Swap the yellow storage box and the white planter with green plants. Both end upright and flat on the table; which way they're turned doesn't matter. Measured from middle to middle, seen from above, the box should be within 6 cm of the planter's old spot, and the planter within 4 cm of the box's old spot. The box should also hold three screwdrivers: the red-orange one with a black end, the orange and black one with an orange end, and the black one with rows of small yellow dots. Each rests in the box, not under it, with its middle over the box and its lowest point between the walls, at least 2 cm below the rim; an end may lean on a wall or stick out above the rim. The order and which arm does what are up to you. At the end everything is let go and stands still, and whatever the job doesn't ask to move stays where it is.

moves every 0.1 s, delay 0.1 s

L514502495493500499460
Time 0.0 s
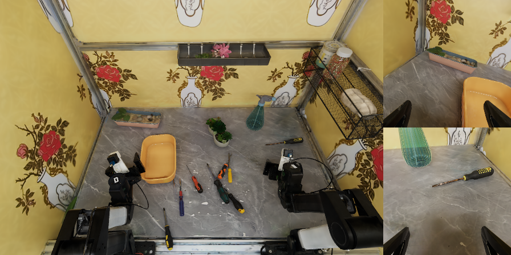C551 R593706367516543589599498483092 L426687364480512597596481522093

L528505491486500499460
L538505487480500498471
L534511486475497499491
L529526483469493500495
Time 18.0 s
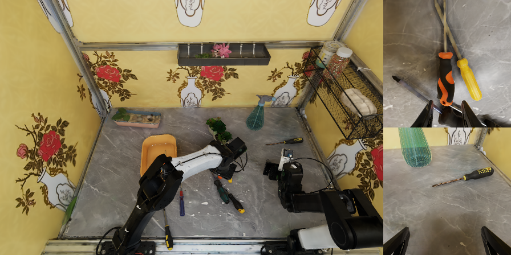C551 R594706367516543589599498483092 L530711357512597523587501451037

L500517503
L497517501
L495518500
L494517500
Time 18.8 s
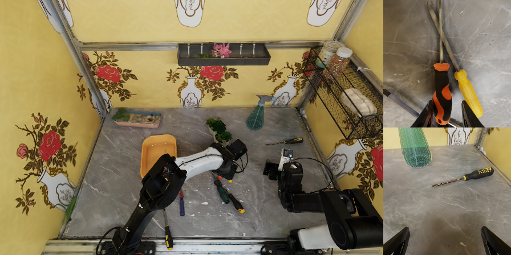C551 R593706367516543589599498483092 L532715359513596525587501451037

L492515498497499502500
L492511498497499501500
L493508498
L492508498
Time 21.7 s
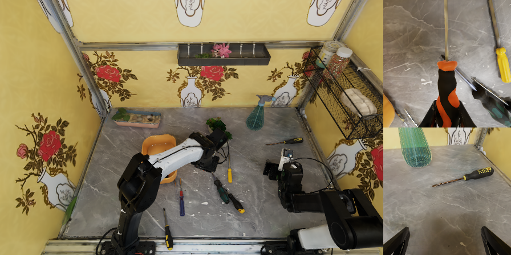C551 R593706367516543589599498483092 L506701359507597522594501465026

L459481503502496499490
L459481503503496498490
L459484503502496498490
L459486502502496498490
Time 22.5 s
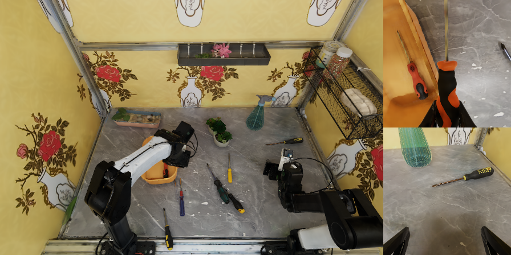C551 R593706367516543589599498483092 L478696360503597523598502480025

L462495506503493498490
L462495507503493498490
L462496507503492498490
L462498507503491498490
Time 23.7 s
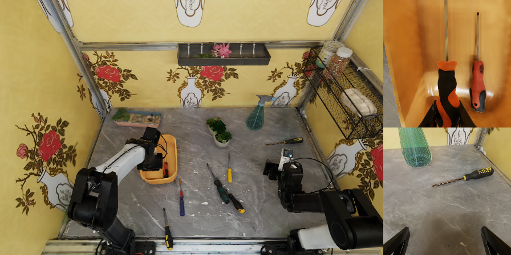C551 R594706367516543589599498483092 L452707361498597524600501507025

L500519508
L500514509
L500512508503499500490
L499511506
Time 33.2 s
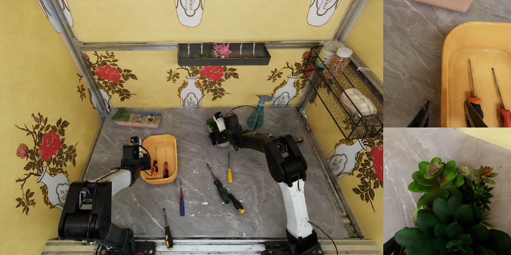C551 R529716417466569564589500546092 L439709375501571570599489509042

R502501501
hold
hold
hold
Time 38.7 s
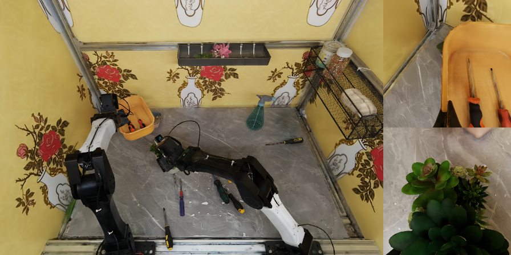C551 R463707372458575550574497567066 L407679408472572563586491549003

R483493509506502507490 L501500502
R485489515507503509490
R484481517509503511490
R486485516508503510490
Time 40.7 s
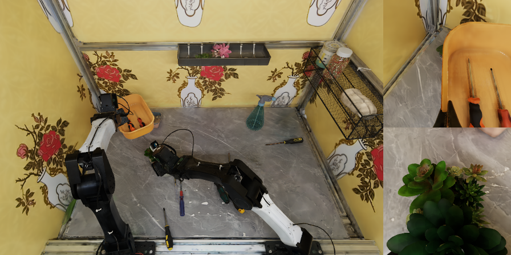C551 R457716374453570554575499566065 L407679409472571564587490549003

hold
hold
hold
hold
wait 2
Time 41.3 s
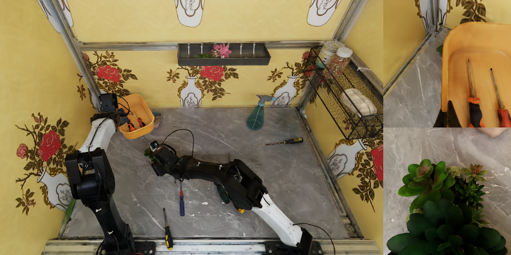C551 R456716374453569555575499566064 L407679409472571564587490549003

hold
hold
hold
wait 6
R501500500500500499529
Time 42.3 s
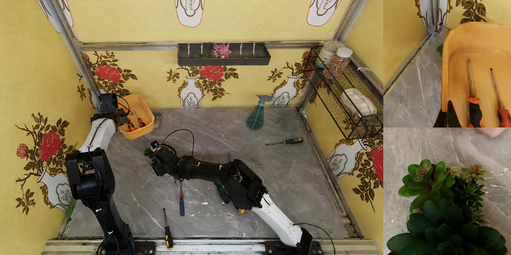C551 R457716375453569555576499565066 L407679409472572564587490549003

R502500500500500499529
R501500499500500499525
R499500497
R497499496498498501500
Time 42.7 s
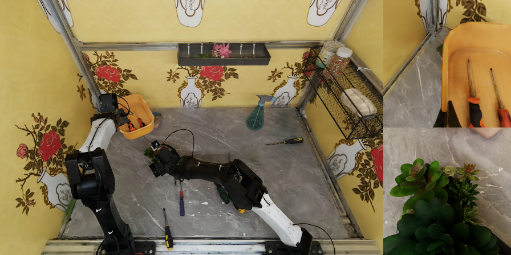C551 R458716376455569557577497564091 L407679409472572564587490549003

R497499496498498501500
R500486491498498501500
R503473487498498501500
R507459483
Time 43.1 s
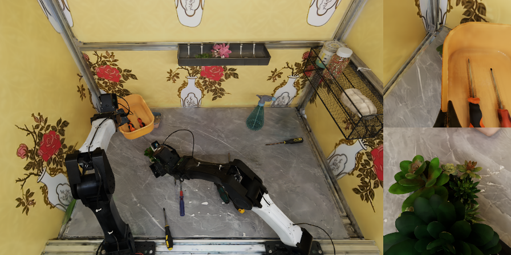C551 R460718374457572555577496564091 L407679409472572564587490549003

R509441483500498503500
R510430484501501505500
R511426485501503507500
R522440491501509506460 L515499502500504500499
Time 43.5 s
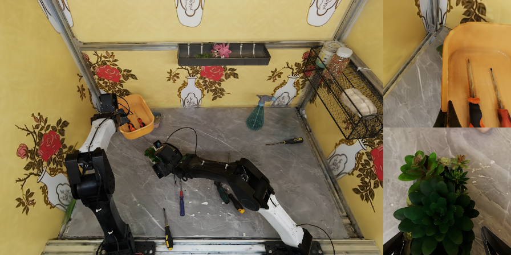C551 R463707371457572554577497564091 L407679409472572564587490549003

R534457495499514505460 L530499503501509500499
R543472500498518504469 L541499504501512500499
R548478505499520503490 L549496505501515500499
R548476510500521505495 L549489506503515500499
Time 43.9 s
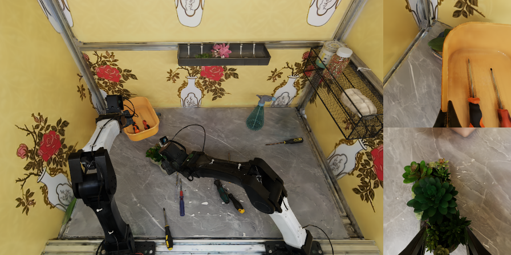C551 R474703368465574557584498555043 L417682409478574564591492541003

R548472513501521506500 L546485506504514500499
R547470513501521507500 L544484505504514500499
R546470511502520507500 L545484505504514500499
R546473510502520507500 L546485505504514500499
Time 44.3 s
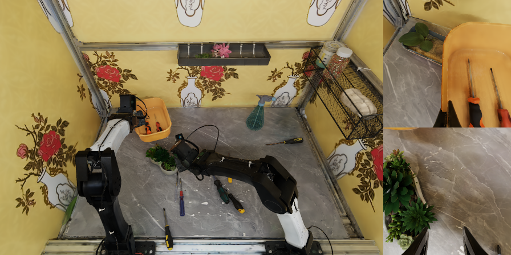C551 R489702372476575561593499538043 L432682411488574567596491527003

R547476510502520506500 L546485506504514500499
R546477510501520506500 L546486507504514499499
R547478510501520506500 L546487509504514499499
R547478510502520506500 L546489511504514499499
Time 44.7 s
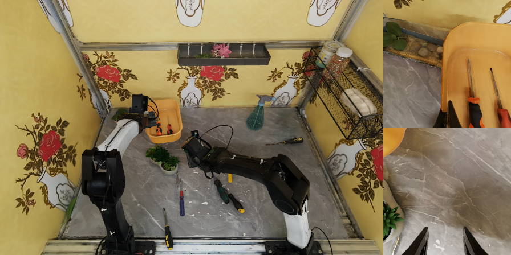C551 R504701374486576563598501520043 L447682411498574567599491513003

R548479509502520506500 L546492512504515499499
R547480509502520505500 L547495512504515499499
R547481509502520505500 L547496512504515499499
R547482509503519505500 L547495513504515498498
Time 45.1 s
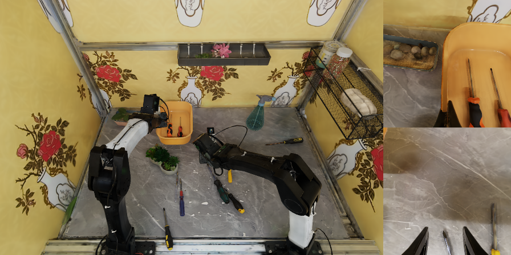C551 R520701378498577563600503500043 L462686413509574566600491497003

R548483509503519505500 L548495514504515498499
R548483509503519505500 L548494513504515498499
R547482510503520505500 L548495513504515498499
R547483509503520504500 L548496512504515498499
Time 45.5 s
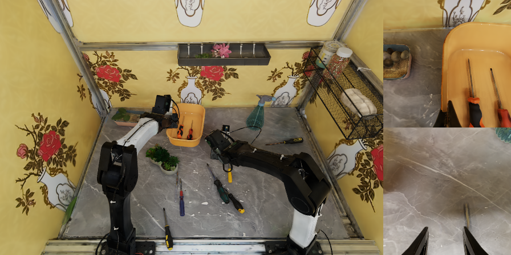C551 R533701381506578562599505484043 L475689415517574565598491484003

R547484509503519504500 L548496511504515498499
R547485508503519504500 L548497511504516498499
R547486508503519504500 L548497511504516497499
R547485508503519503500 L549498510503516497499
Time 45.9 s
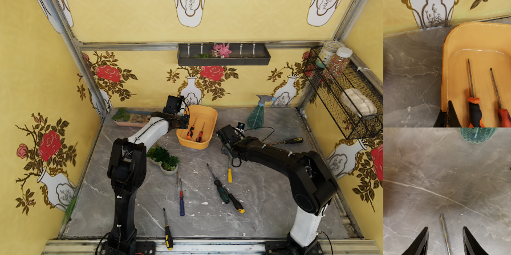C551 R550702385517579559593507463043 L490693418528574561594491468003

R546485508503519503500 L549499509503516497499
R547485508503519503500 L549501508503517498499
R546485508503519503500 L549503506502517498499
R546485509504519503500 L544509505501517498499
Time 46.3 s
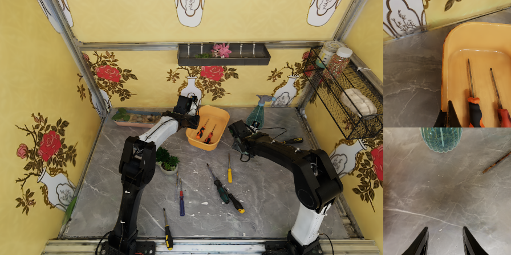C551 R565703387526580553584508446043 L505696421538572558588490454003

R545485510504518503500 L540514503500517498499
R544485511504518503500 L526524500499512499499
R543485512504518503500 L515531498499508499499
R542487513504518502500 L507527498500505499499
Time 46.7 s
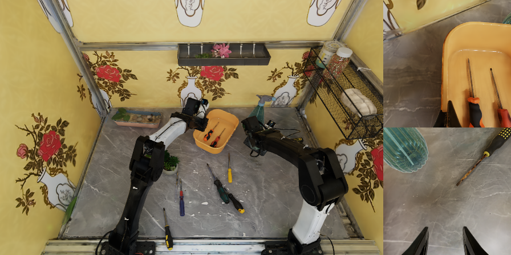C551 R578702389533581549574510434043 L512704421543573553583490446003

R542491512503518502500 L506523499501503498498
R543495511502518502500 L506512501502503498499
R545495510502518502500 L506504502502503497499
R545494510502518502500 L504503500
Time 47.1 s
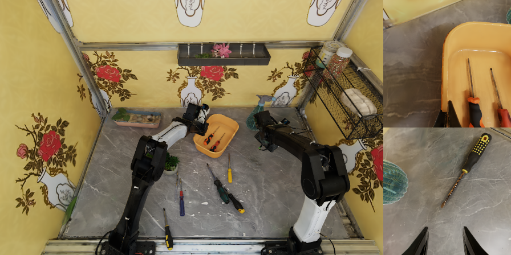C551 R592702393539581543561513422043 L512709421544572553583490445003

R544494511502518502500 L504503499
R542494511502518502500 L505503498
R542494510502517502500 L504503498
R542495509502517502500 L503502499
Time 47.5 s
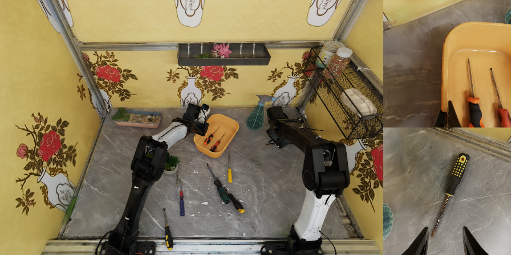C551 R608702397545582536543515411043 L513709421546571553582490443003

R541495508502517502500 L502502499
R529495506502513501500 L502502499
R524495504502511501500 L501502499
R521494503501510501500 L500502499
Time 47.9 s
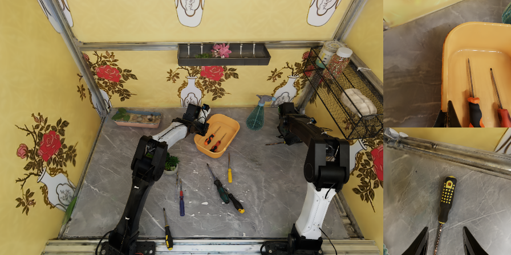C551 R619703399548582530531516406043 L513709421547571553581489443003

R521493505502510500500 L499502500
R520493505502509500500 L499502500
R514494501501507500500 L500502500
R511494501501506500500 L500502499
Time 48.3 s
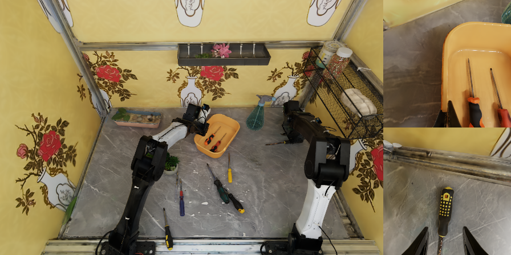C551 R624703400549582528525517405043 L513709421547571553581489442003

R510493502501505500500
R510493503501505499500 L499502500
R512494503501506499500 L500502499
R512494502501506499500
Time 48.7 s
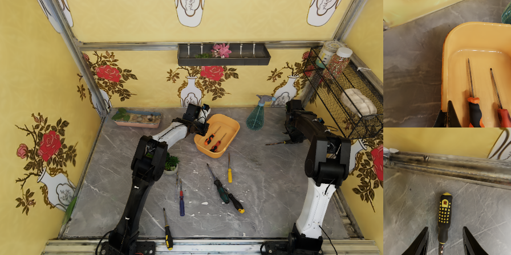C551 R626703401550583526521517404043 L513709421547571553581489442003

R511494502501506499500
R510493501501505499500
R507493500501504499500
R505493500501503499500
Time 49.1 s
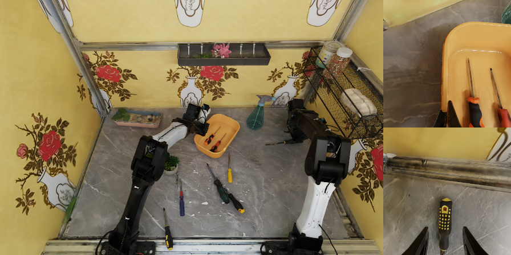C551 R628704401550583524518518403043 L513709421547571553581489442003

R504493500
R503493501
R503493501
R503492501
R503494500
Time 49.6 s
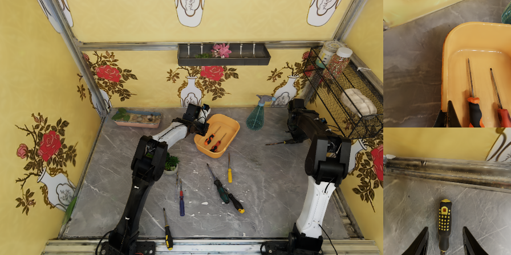C551 R628703402550583525517518403043 L513709421547571553581489442003

R503496499
R502498499
R501498499
hold
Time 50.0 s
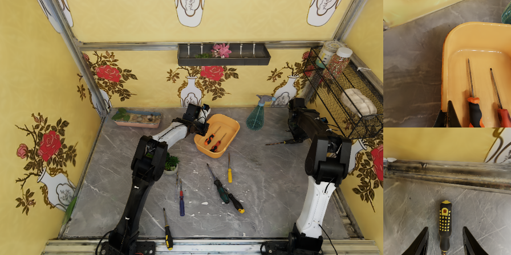C551 R629702401551582524516518403043 L513709421547571553581489442003

hold
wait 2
L499501500499499501532
L499501500499499501532
L499500500500499501522
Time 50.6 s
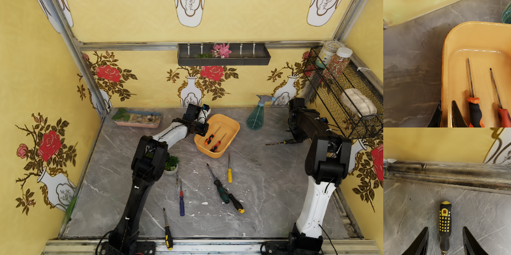C551 R629702401552582524516518403043 L513711421546572551581489443033

L499493501
L499494501
L498494501
R498512504 L496480500502500500500
R496525508500501499500 L494466499
R498537511 L490454496
R500548511 L487442493501501500500
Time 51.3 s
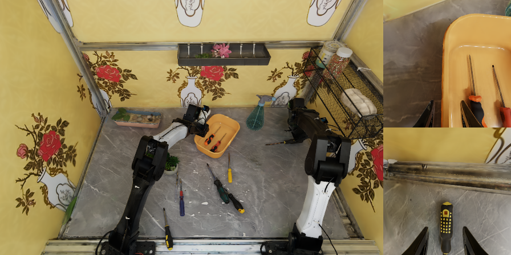C551 R630706402552582524515518403043 L513711419545574549581488443034

R499544509 L479437489502502501500
R499537508 L471438487502502501500
R499522507 L463450481501502502500
R499513505 L460464475499503503500
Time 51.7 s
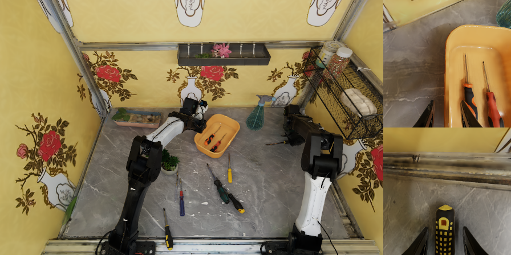C551 R630717404552582522515517403043 L506697417544575549582489443034

R498508502 L460478471497503505500
R498507501 L462483471497504505500
R498508499 L463483471498504504500
R498508499 L463481471499504504500
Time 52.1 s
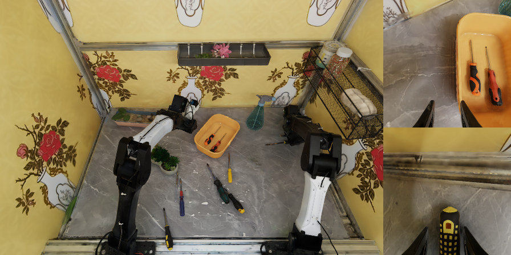C551 R630717405553582524515519403043 L493694408540580544582490443034

R498508498 L462479472501503503500
R498507499 L464479474502503503500
R498505499 L475482480502503502500
R498502500 L478484483502503502500
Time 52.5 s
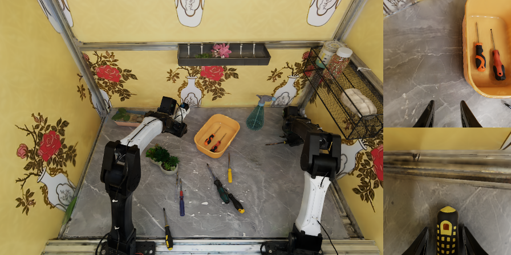C551 R630718405553582523515518403043 L483691402537582543582493444034

R499502500 L481486484502503502500
R499502500 L480489482
R499502500 L481487485
R499502500 L487486489502502500500
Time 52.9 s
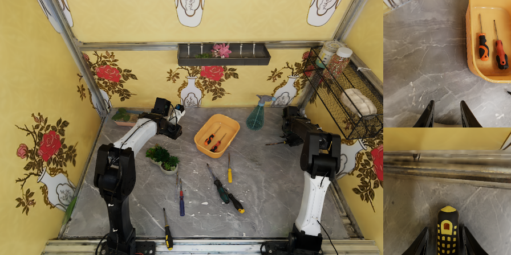C551 R630718405553581523515518403043 L478690398536583543582494443034

L490486491
L491488490502502500500
L490488489
L489488489
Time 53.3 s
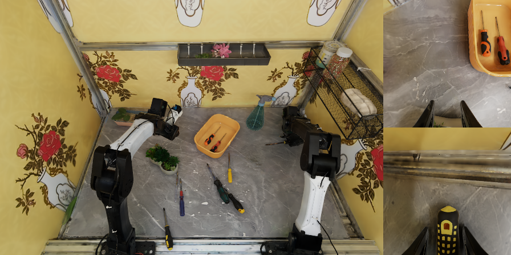C551 R630718405553581523515518403043 L475690397535584542582495443034

L489487490503501500500
L489487490
L492488492
L494488495
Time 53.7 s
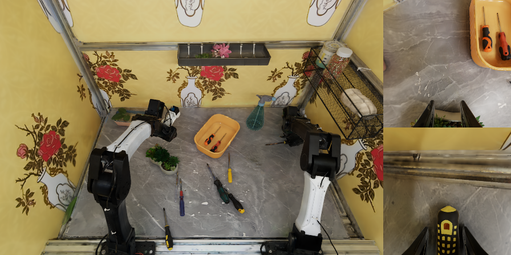C551 R630718405553581523515518403043 L473689395534584543582495443034

L496489495
L497489495
L497489495
L497489495
L498490497
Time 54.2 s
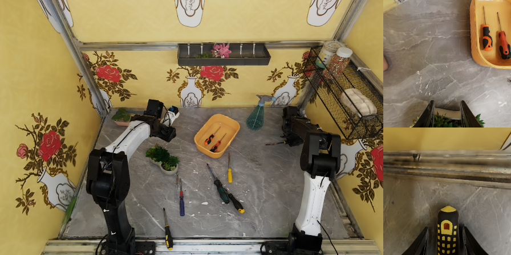C551 R630718405553581523515518403043 L472688394535583544582496443034

L499493498
hold
L500502499
L500503499
